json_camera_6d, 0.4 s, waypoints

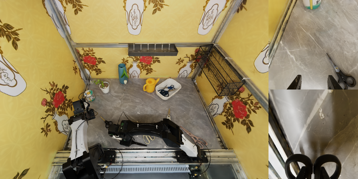R -48 366 794, 3 64 77, 23 -75 62, 18. L -327 182 811, -16 12 98, 95 -24 19, 38. Camera 888, -1 -63 -77
{"right": {"position": [-0.048, 0.366, 0.794], "rotation": [-0.974, -0.158, 0.164, 0.226, -0.751, 0.621], "gripper": 0.018}, "left": {"position": [-0.327, 0.182, 0.811], "rotation": [-0.261, -0.962, 0.077, 0.952, -0.243, 0.189], "gripper": 0.038}}

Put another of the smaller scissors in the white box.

{"right": {"position": [-0.044, 0.332, 0.751], "rotation": [-0.972, -0.164, 0.168, 0.234, -0.749, 0.620], "gripper": 0.000}, "left": {"position": [-0.326, 0.182, 0.811], "rotation": [-0.253, -0.964, 0.084, 0.954, -0.234, 0.188], "gripper": 0.038}}
